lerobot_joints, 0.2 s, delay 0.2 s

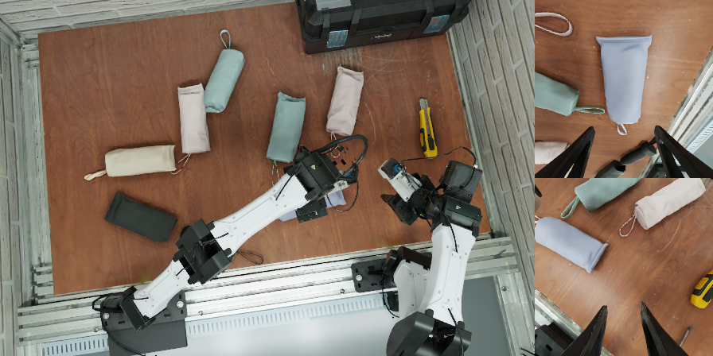R joints -29 52 35 -58 -29 -63, 185 -316 108, 42 32 -85, 59 -80 -1, 45. L joints -63 138 132 -85 0 19, 206 -106 107, 0 1 -100, -99 -13 0, 77. Camera 67 4 1193, 17 -3 -98, -15 -99 1
{"right_j1.pos": -29.5, "right_j2.pos": 52.4, "right_j3.pos": 34.7, "right_j4.pos": -58.1, "right_j5.pos": -29.1, "right_j6.pos": -62.5, "right_grip.pos": 48, "left_j1.pos": -63.3, "left_j2.pos": 137.5, "left_j3.pos": 132.2, "left_j4.pos": -85.3, "left_j5.pos": -0.4, "left_j6.pos": 19.1, "left_grip.pos": 82}

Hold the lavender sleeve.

{"right_j1.pos": -29.5, "right_j2.pos": 52.4, "right_j3.pos": 34.7, "right_j4.pos": -58.1, "right_j5.pos": -29.0, "right_j6.pos": -62.5, "right_grip.pos": 48, "left_j1.pos": -64.0, "left_j2.pos": 141.3, "left_j3.pos": 133.6, "left_j4.pos": -82.8, "left_j5.pos": -0.5, "left_j6.pos": 18.5, "left_grip.pos": 83}
